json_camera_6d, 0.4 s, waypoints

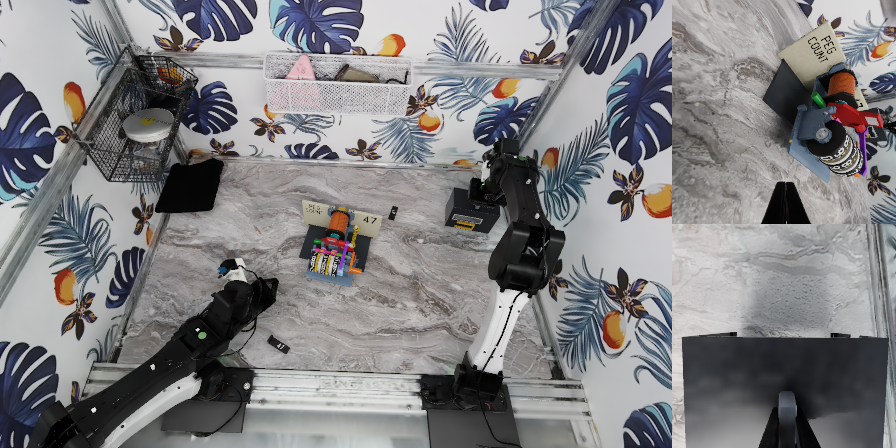R 420 -65 1030, 5 26 96, 98 19 -10, 10. L -158 149 881, 40 -36 84, 65 -54 -53, 0. Camera 936, 2 -56 -83
{"right": {"position": [0.420, -0.065, 1.030], "rotation": [0.212, -0.947, 0.242, 0.976, 0.192, -0.105], "gripper": 0.010}, "left": {"position": [-0.158, 0.149, 0.881], "rotation": [-0.645, -0.764, -0.023, 0.654, -0.536, -0.534], "gripper": 0.000}}

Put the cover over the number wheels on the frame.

{"right": {"position": [0.420, -0.073, 1.023], "rotation": [0.213, -0.950, 0.228, 0.976, 0.195, -0.101], "gripper": 0.000}, "left": {"position": [-0.158, 0.149, 0.881], "rotation": [-0.646, -0.763, -0.022, 0.653, -0.537, -0.534], "gripper": 0.000}}
